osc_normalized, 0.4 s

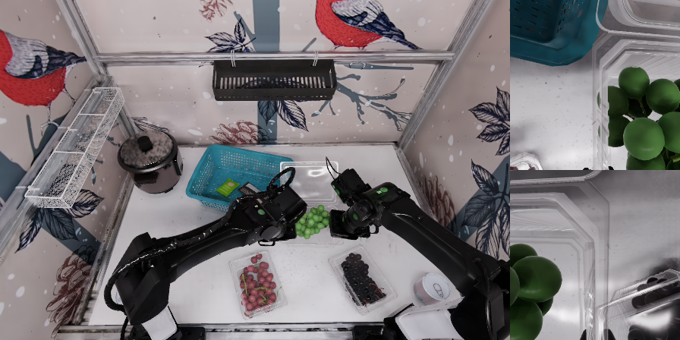R 247 -174 153, 17 11 -98, -7 -99 -13, 4. L 258 -15 155, 38 -28 -88, -5 -96 28, 5. Camera -118 61 885, 64 0 -77, -1 -100 -1

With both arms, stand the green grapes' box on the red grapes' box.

[-0.319, 0.372, 0.001, 0.002, -0.005, -0.045, 0.99, -0.319, 0.421, -0.028, 0.059, 0.032, -0.036, 1.00]
